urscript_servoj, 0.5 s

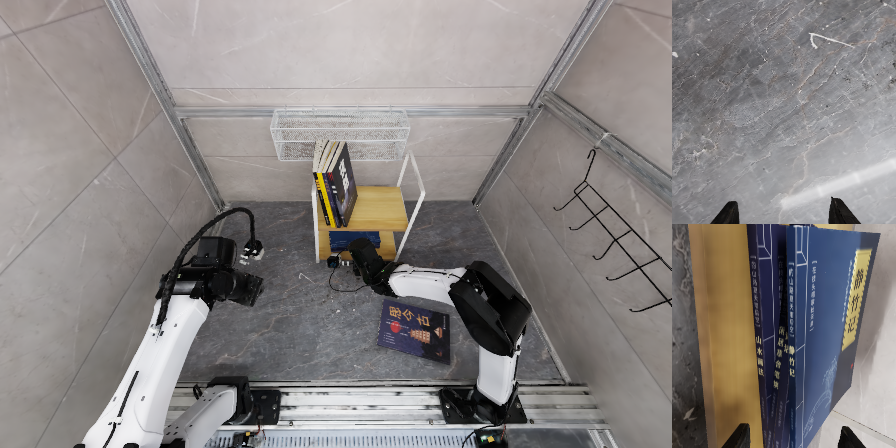R joints 43 115 66 10 29 -68, 430 -19 94, 83 10 -55, 55 5 84, 45. L joints 1 62 57 -61 8 19, 245 286 192, 40 -13 -91, -33 -94 -1, 49. Camera -50 65 801, 65 0 -76, 0 -100 0
servoj([0.7475, 2.0038, 1.1535, 0.1716, 0.5105, -1.1802]) # right
rq_move(133) # right
servoj([0.0145, 1.0892, 1.0004, -1.0672, 0.1351, 0.3232]) # left
rq_move(121) # left

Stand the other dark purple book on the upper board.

servoj([0.6584, 1.7157, 0.9339, -0.0721, 0.3377, -1.1606]) # right
rq_move(110) # right
rq_move(125) # left
